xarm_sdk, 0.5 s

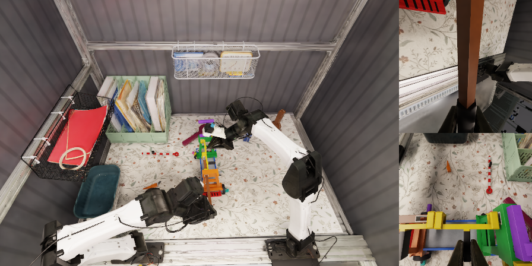R 371 3 208, -4 72 -70, 100 5 0, 7. L 89 22 198, 5 -68 -73, 6 -73 68, 17. Camera -107 67 894, 63 -1 -78, -2 -100 0
right.set_servo_cartesian([371.4, 2.8, 208.0, 179.7, -45.8, 93.4])
right.set_gripper_position(69)
left.set_servo_cartesian([88.7, 21.8, 198.0, 137.2, 0.2, 4.4])
left.set_gripper_position(160)

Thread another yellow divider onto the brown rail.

right.set_servo_cartesian([371.1, 2.9, 208.1, 179.6, -45.8, 93.0])
right.set_gripper_position(0)
left.set_servo_cartesian([92.4, 21.3, 197.6, 137.0, -0.9, 4.5])
left.set_gripper_position(0)
